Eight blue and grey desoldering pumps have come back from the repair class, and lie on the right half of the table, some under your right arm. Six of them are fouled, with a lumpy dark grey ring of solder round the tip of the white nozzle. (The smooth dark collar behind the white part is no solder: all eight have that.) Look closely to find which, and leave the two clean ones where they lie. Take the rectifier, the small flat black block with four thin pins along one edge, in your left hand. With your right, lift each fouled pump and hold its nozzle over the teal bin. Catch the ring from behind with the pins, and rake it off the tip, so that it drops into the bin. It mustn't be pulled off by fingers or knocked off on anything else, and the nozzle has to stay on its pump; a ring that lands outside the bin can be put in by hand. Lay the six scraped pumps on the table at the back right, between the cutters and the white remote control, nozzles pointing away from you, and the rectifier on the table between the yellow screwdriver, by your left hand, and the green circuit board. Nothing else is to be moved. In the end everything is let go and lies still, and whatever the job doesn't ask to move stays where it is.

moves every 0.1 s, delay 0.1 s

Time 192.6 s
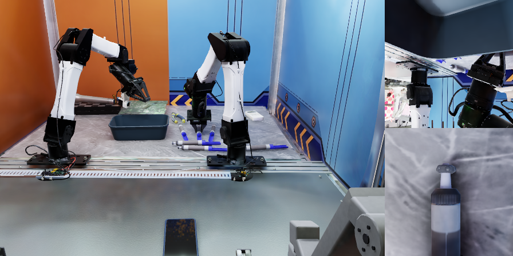C519 R507614572502592538600497501018 L451576564571564469539501592024

R499454502503493501490
R498445504505491501490
R498445503504490501490
R498448499502489501490
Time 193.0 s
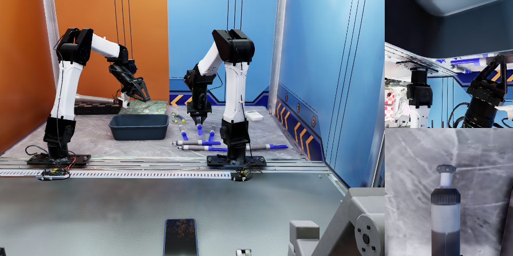C519 R507603573501591541600497506018 L451576564571564469539501592024

R498450497501489501490
R492456493503484501490
R485462490505480502490
R477475486506476502490
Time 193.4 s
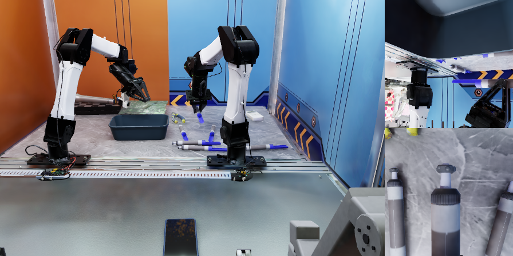C519 R505590573496590543599497516018 L451576564571564469539501592024

R470484485507473503490
R465492484508472504490
R464497485508472505490
R463496487509472506490
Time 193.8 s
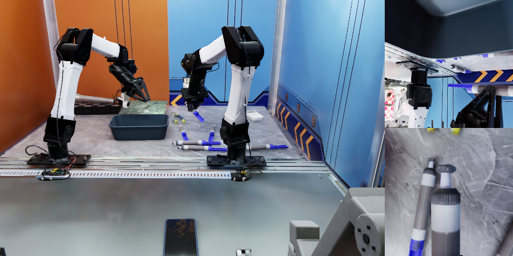C519 R498588568486589544593496538018 L451576564571564469539501592024

R461493490510471508490
R460491490511471509490
R459490490511471510490
R458490489511471511490
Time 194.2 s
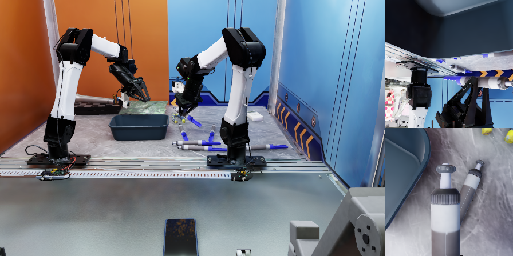C519 R488591563472586542580497560018 L451576564571564469539501592024

R458490488510471511490
R458489490509472511490
R460488492509474511490
R465491495507477510490
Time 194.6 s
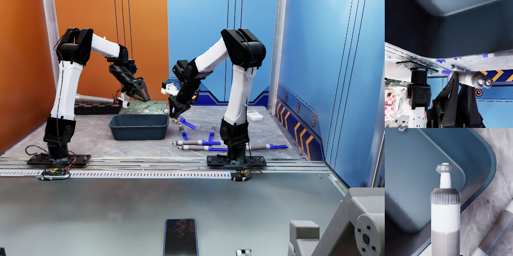C519 R478592559456581538564498577018 L451576564571564469539501592024

R471491498506482508490
R475491500504485507490
R477488502504487507490
R478485504504489507490
